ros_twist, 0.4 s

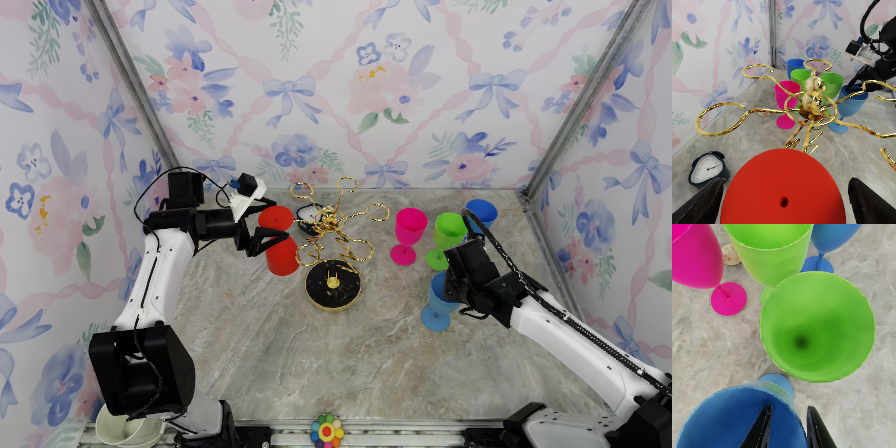R 304 -219 165, 58 -13 -81, -20 -98 1, 27. L 376 197 308, 35 -88 -32, -93 -38 1, 92. Camera -110 62 902, 62 1 -78, 1 -100 -1

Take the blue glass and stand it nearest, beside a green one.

right_twist: {linear: {x: -0.027, y: 0.005, z: 0.079}, angular: {x: 0.00, y: -0.06, z: 0.01}}
right_gripper: {position: 0.060}
left_twist: {linear: {x: -0.001, y: -0.001, z: 0.001}, angular: {x: 0.00, y: 0.00, z: 0.00}}
left_gripper: {position: 0.093}
